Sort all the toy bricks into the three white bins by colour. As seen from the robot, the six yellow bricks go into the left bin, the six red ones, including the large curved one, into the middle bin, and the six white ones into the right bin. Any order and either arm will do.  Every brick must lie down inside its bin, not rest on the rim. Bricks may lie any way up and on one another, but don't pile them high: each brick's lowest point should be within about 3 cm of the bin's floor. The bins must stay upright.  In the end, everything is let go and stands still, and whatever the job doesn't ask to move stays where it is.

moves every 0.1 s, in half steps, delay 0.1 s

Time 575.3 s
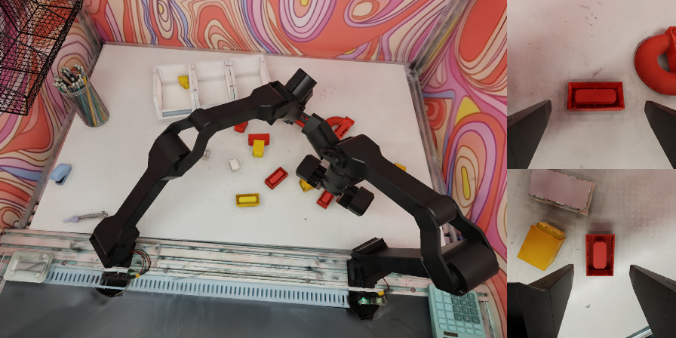C562 R554690332508599510580500440050 L539691398541578548577500436081

hold
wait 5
R500526502 L507524510
R502550504500498500500 L512548521500498500500
R502554504 L514554521
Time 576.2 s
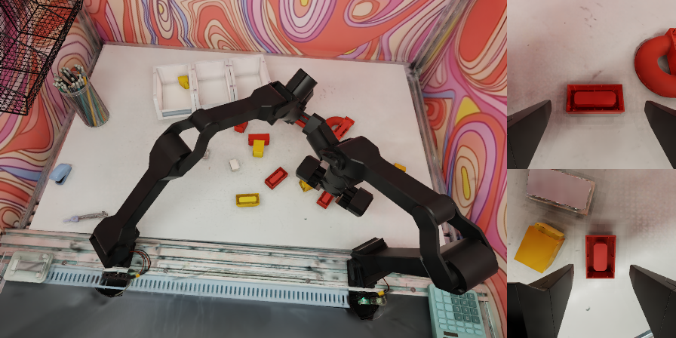C562 R554693333508599511580500440050 L540693399541577549577500436081

R502544504 L511544519
R500524504500500500460 L509522511502500500460
R500510500498500500460 L502512504500500500460
R498500500500500500465 L500504502500500500460
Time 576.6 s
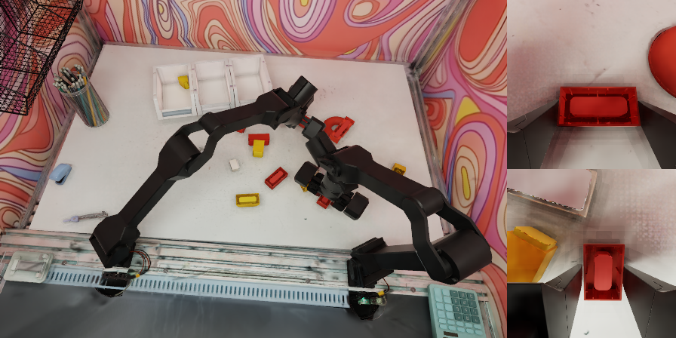C562 R555701333508599511581500441031 L542700402541577549577500436063

R500502500500500500473 L498504500500498500460
R500500500500500500473 L498502502500498500460
R500502498500500500473 L500502500500500502460
hold
